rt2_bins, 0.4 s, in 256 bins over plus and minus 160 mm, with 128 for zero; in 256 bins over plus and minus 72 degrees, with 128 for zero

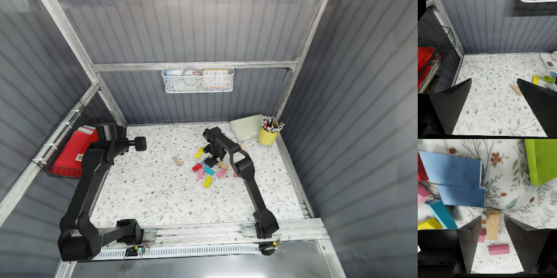R 390 -125 19, -14 -15 -98, 73 -68 0, 41. L 355 307 308, 79 1 -61, 0 -100 -2, 86. Camera -129 -53 892, 63 -1 -78, -4 -100 -2

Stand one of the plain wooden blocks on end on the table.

0 128 128 127 128 128 129 209 128 128 128 128 128 128 0
